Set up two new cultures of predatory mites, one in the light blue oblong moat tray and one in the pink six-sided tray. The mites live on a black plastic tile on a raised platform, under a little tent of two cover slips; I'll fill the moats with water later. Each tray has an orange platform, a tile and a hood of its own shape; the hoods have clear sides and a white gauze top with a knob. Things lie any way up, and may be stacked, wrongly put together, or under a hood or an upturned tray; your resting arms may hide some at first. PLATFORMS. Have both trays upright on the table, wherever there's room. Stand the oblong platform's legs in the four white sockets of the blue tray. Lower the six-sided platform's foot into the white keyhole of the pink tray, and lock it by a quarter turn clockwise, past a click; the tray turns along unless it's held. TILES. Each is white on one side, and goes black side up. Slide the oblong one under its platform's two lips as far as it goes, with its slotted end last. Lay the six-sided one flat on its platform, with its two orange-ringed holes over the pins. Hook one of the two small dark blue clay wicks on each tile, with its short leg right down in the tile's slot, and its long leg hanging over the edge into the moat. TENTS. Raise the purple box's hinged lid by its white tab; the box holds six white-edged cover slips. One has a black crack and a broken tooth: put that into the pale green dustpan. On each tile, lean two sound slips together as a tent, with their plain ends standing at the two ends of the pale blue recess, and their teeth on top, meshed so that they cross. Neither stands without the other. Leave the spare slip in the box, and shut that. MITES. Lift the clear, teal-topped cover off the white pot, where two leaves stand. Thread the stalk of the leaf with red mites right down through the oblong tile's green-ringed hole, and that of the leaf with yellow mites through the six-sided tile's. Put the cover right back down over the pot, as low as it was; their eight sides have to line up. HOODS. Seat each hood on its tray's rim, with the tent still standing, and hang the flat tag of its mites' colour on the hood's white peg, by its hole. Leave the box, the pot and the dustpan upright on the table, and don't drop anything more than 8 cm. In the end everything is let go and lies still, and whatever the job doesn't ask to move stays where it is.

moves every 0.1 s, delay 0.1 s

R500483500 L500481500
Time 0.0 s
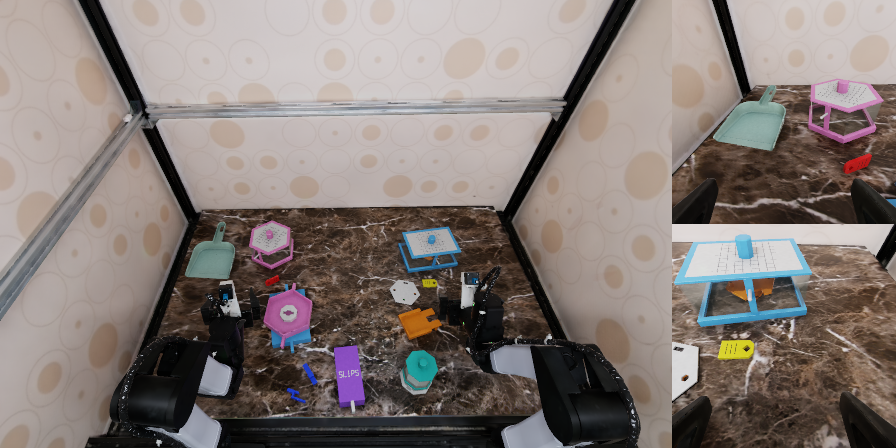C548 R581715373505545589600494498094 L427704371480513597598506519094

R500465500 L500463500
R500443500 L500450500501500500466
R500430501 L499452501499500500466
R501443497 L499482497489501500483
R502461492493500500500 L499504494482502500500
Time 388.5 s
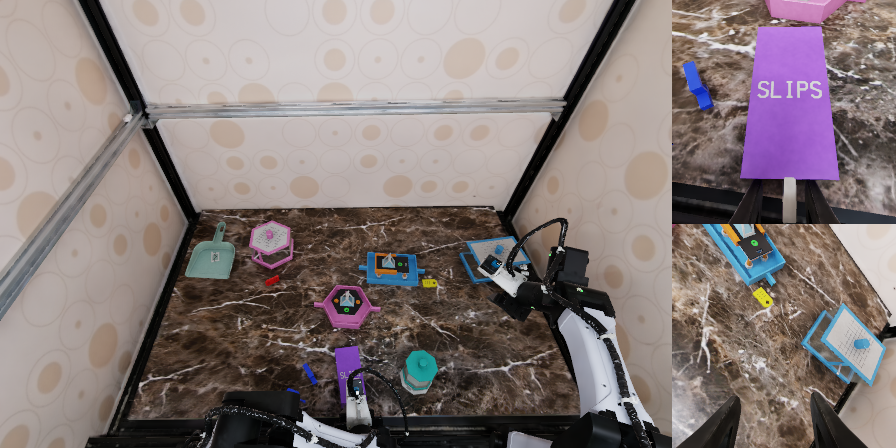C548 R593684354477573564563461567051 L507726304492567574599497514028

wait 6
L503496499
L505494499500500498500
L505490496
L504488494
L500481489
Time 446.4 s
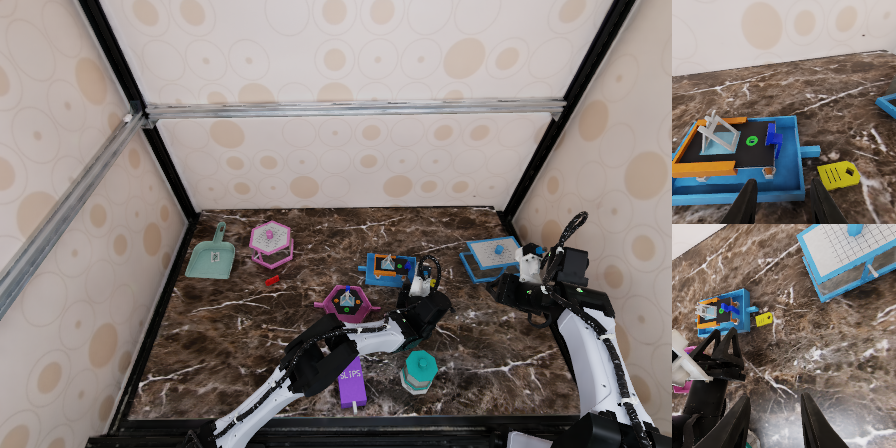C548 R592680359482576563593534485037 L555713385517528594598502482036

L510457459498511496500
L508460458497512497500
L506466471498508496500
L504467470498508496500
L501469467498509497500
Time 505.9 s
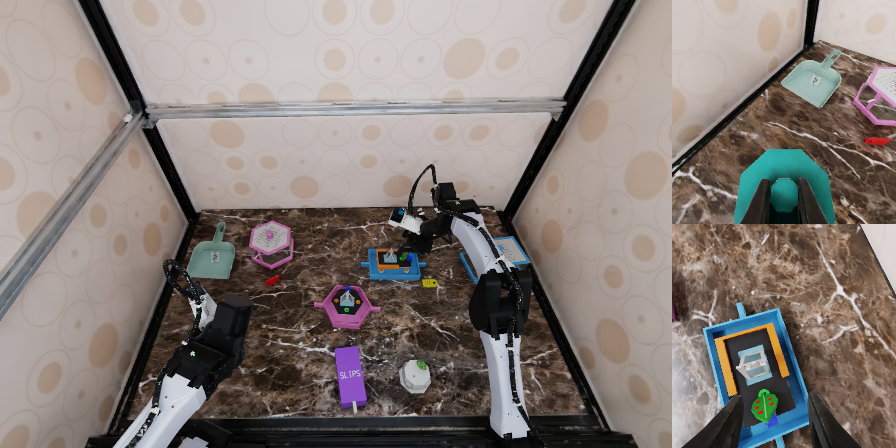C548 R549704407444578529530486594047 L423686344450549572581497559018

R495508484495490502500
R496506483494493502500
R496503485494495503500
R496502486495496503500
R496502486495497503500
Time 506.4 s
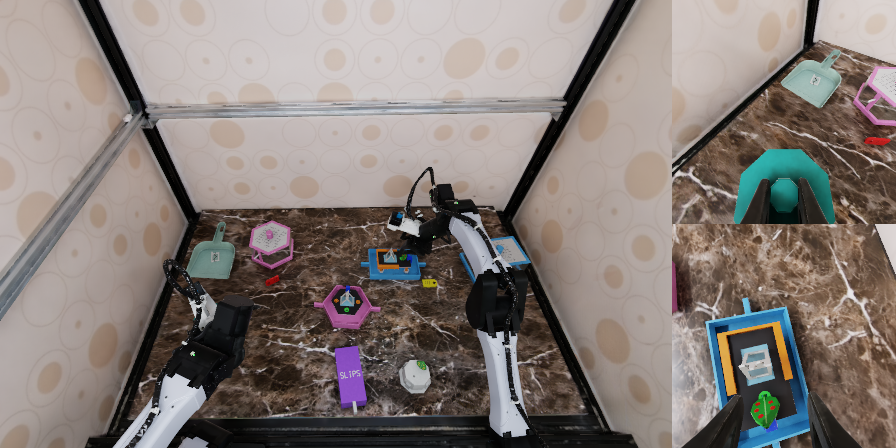C548 R549706407443578526523485596047 L423686344450549572581497559018

R497503486494497503500
R497502487495497502500
R498499491497498502500
R499499495
R500499497
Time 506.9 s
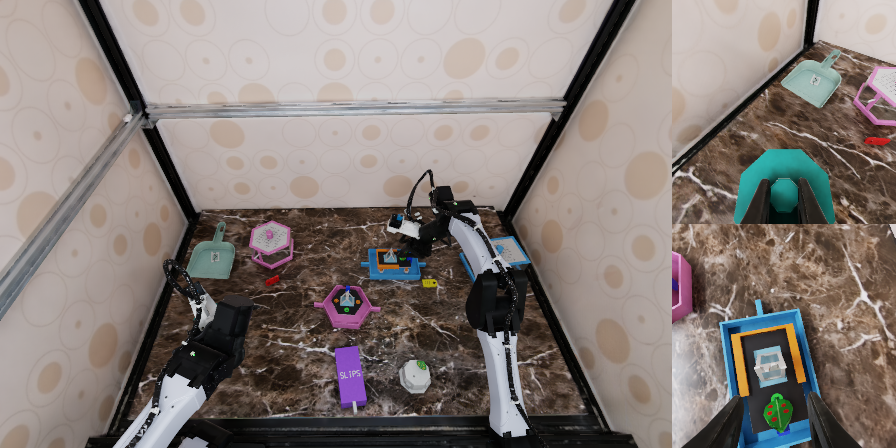C548 R548707404440577521521490597047 L423686344450549572581497559018

R501498499
R501497500
R501496500
R501496501
R501496501
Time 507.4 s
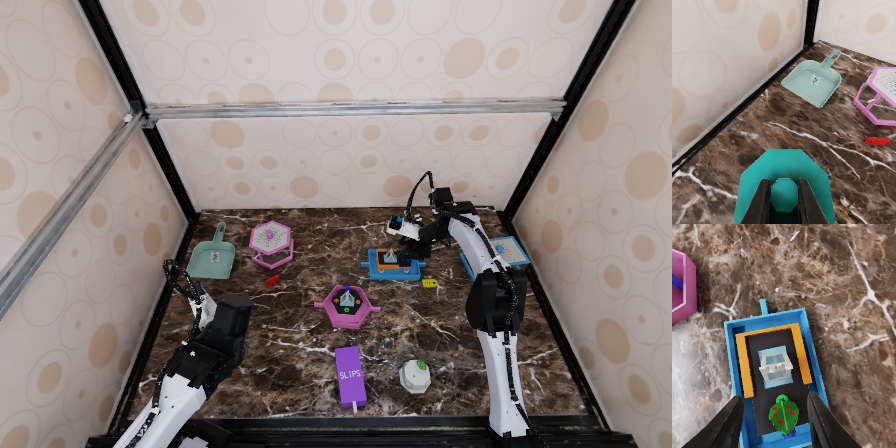C548 R548708403440578520521491597047 L423686344450549572581497559018

R501495502
R501495502
R501495502
R499499502501501500495
R497502503502501500495
R495506504
R494508504
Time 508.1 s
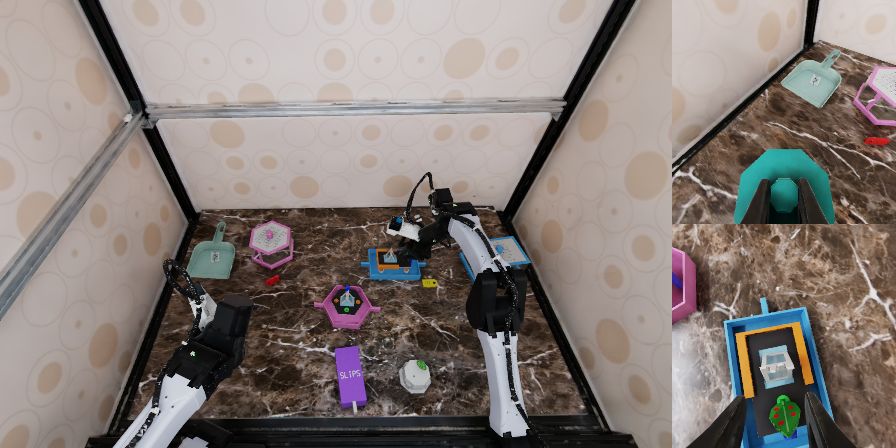C548 R548709403440578520521491597043 L423686344450549572581497559018

R493507506503501501500
R492507505503501501500
R493504505503502501500
R492502506503502501500
R492501506504502501500
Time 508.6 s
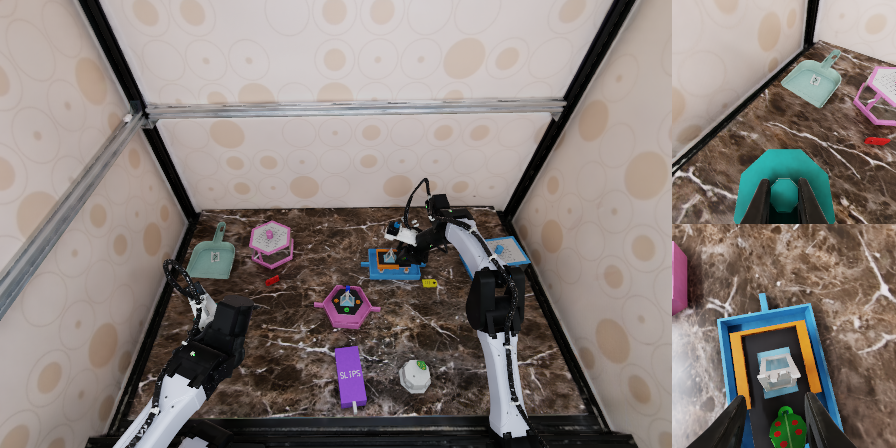C548 R546714403440577520521491597043 L423686344450549572581497559018

R492501506503502501500
R494500505503502501500
R496497506
R497497504
R497496503
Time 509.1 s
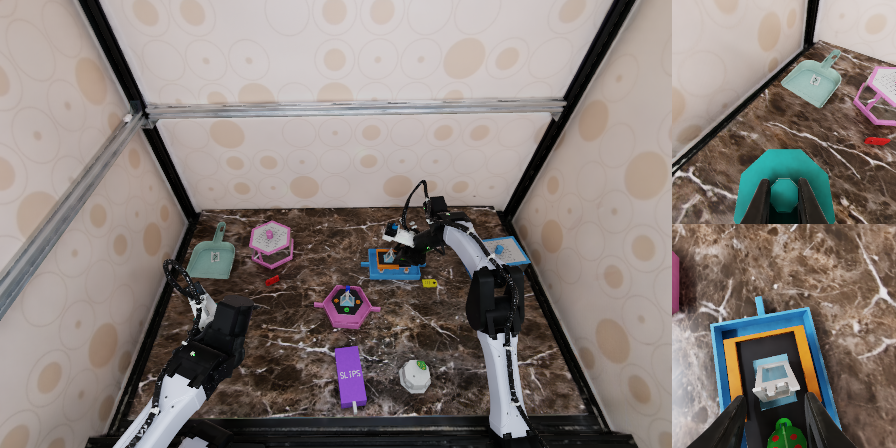C548 R545715404439576522521489597043 L423686344450549572581497559018

R497496503
R497496503
R498497502
R498498501
hold
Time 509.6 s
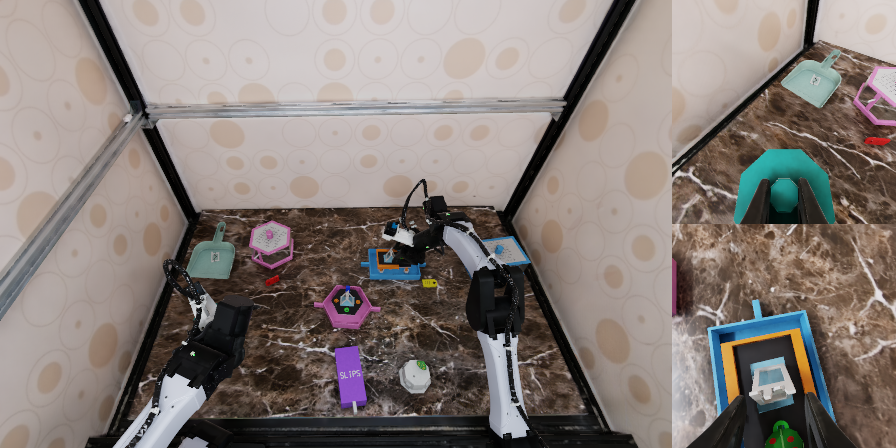C548 R544715405439576523523488597043 L423686344450549572581497559018

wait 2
R501503500
R501502500
R501502500
R501502500
R501502500
R501502500
R501502500
R500503500499500499495
R500505500499500499495
R499506500499499499495
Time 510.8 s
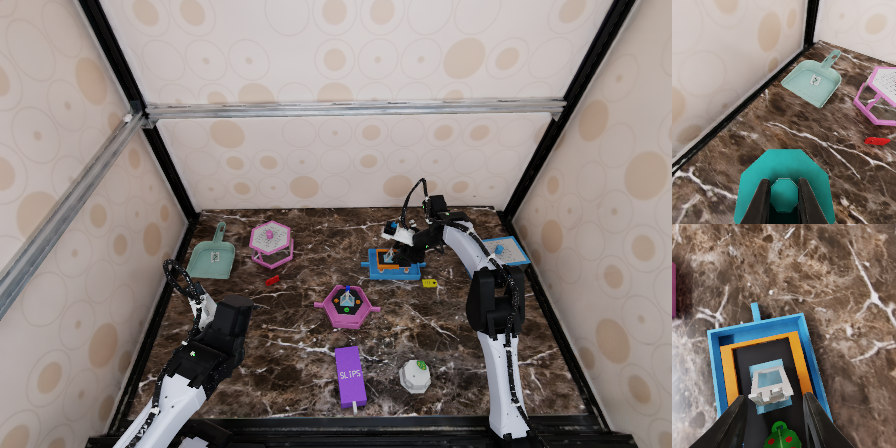C548 R544714405439576524523487597040 L423686344450549572581497559018

R498508500
R498507500
R498508500
R499508500
R499508500
R499508500
R499508500
R499507500
R499508500
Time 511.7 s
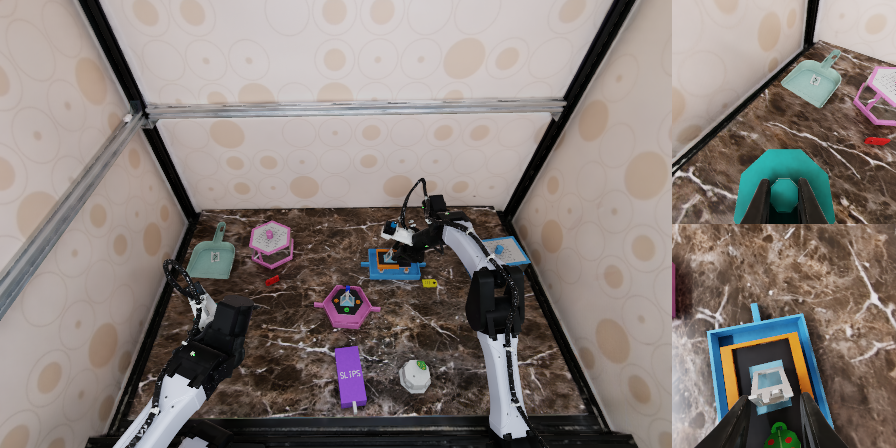C548 R544714405440576524523487597037 L423686344450549572581497559018

R500509499
R500509498
R500505498
R500502499
hold
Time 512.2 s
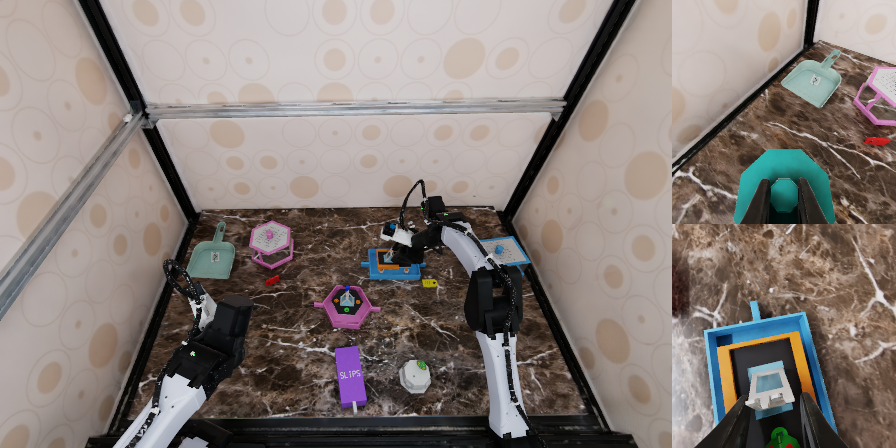C548 R544716405440576523522488597037 L423686344450549572581497559018

hold
R500501499
R499502499
R499502499
R499502499
R500502499
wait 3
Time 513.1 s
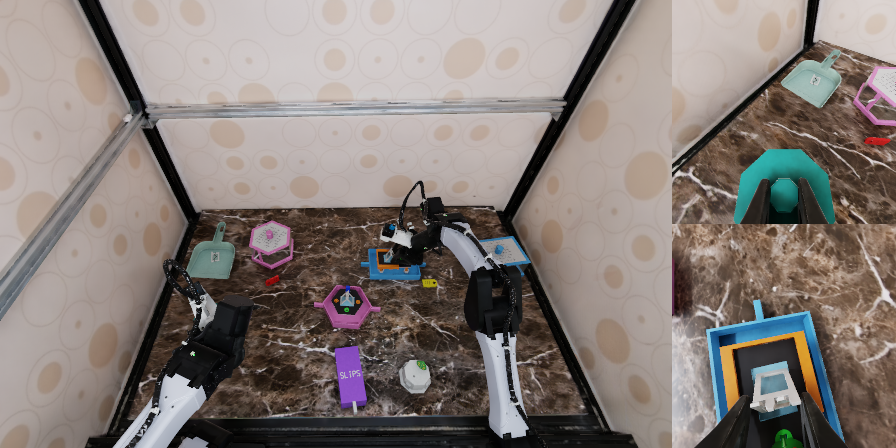C548 R543717404440577522522489597037 L423686344450549572581497559018

R500498502
R500498502
R500498501
R500498501
R500498500
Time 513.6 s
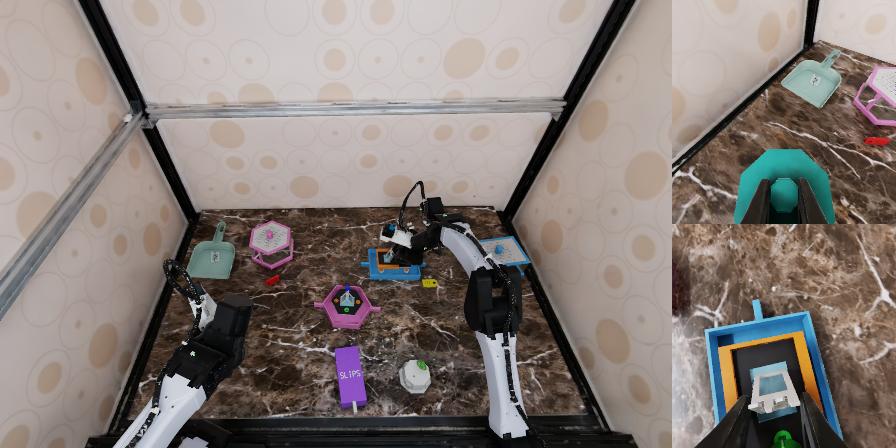C548 R543717404440576523522488597037 L423686344450549572581497559018

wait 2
R500498500
R500498500
R501498500500501500495
R501499500500501500495
R501498501500501500495
R500497501500500501495
R501497501500500501495
R501497500500500501495
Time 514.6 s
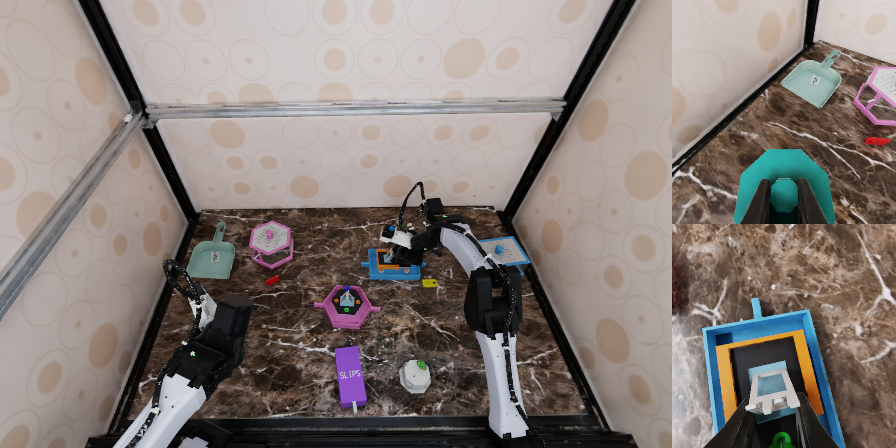C548 R544718405440577523522488597028 L423686344450549572581497559018

R500497500500500501495
R500497500500500501495
R500497500500500501495
R500497500500500501495
R500497500500500501495
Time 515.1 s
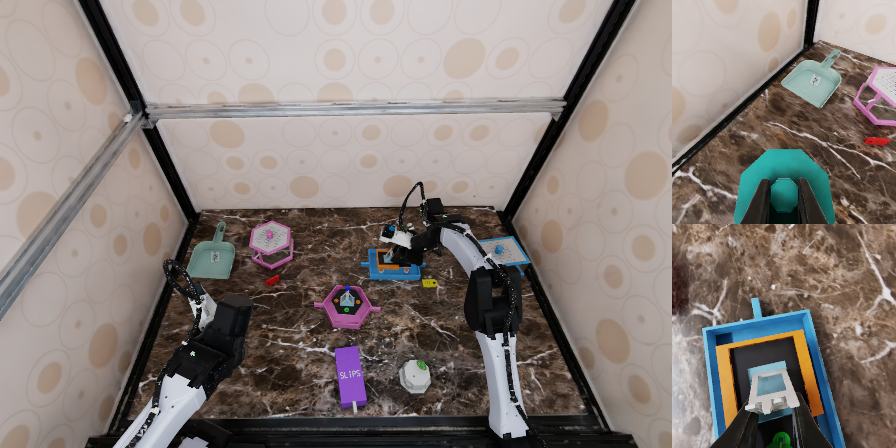C548 R544718405440577523522488597024 L423686344450549572581497559018

R499497500500500501508
R499497500
R499497500
R499498500
R499498500
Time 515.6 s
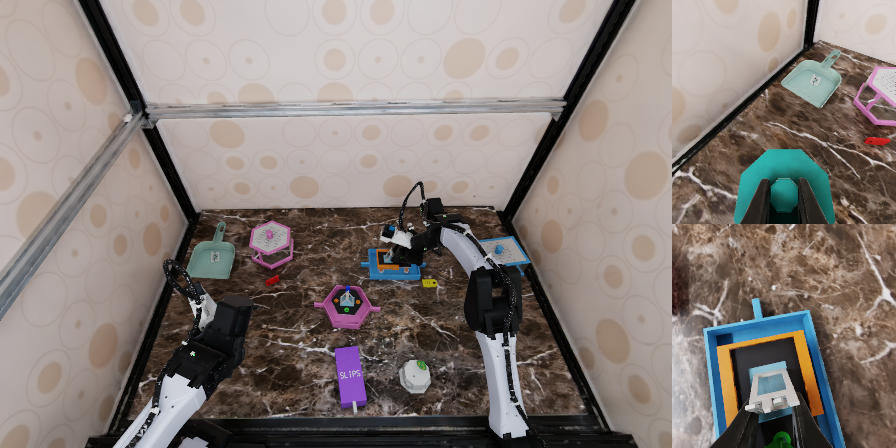C548 R543717404440576523522489597024 L423686344450549572581497559018

hold
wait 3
R500499500500500499500
hold
hold
hold
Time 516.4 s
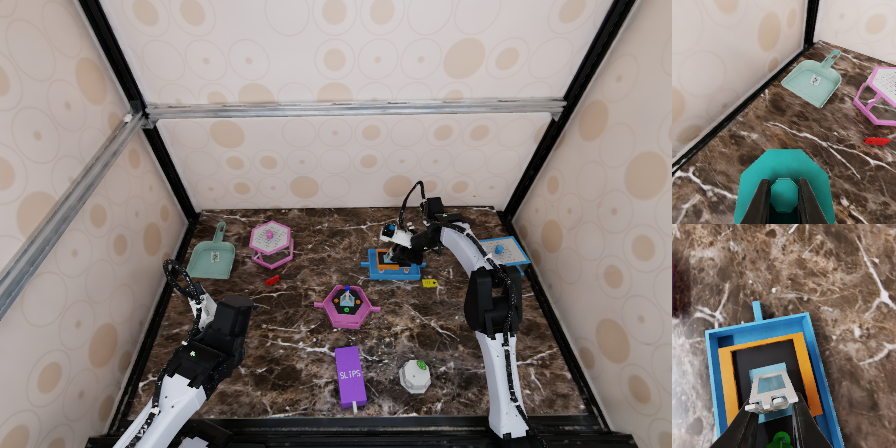C548 R543716405439576523522488597024 L423686344450549572581497559018

R502502500500500498500
R501502500
R501502501
R502502501500500497500
R502503501500500497500
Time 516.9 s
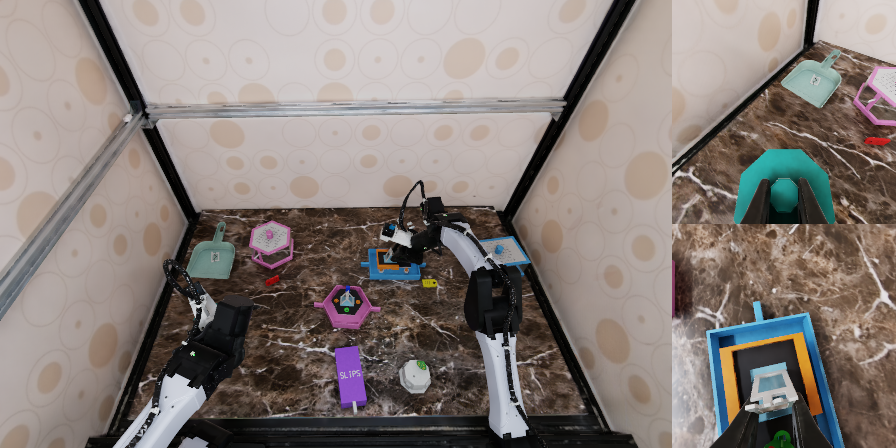C548 R543716404439576523522489597024 L423686344450549572581497559018

R502504500500500497500
R501507499
R501507498
R500507498
R499506498499500498500
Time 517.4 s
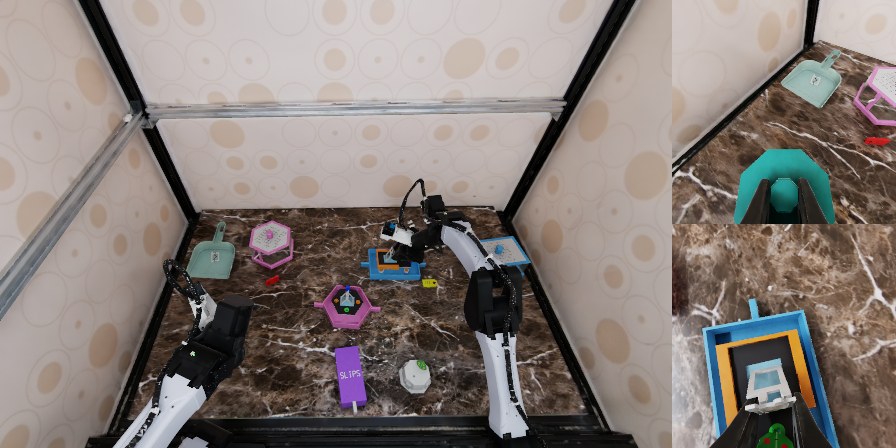C548 R544715405441577524523487597024 L423686344450549572581497559018

R499506498
R499505498
R499505498
R500504499
R500504499499500499500
